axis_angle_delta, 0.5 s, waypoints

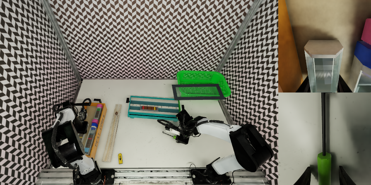R 210 -176 16, 7 15 -99, 91 -41 1, 41. L 235 423 60, 4 0 -100, -8 -100 0, 37. Camera -129 80 883, 63 -1 -77, -1 -100 1

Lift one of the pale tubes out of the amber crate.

right position: 0.0 0.0 1.5; rotation: -0.47 0.88 0.04 0.3; gripper: 4.2
left position: 0.0 0.0 2.8; gripper: 2.5
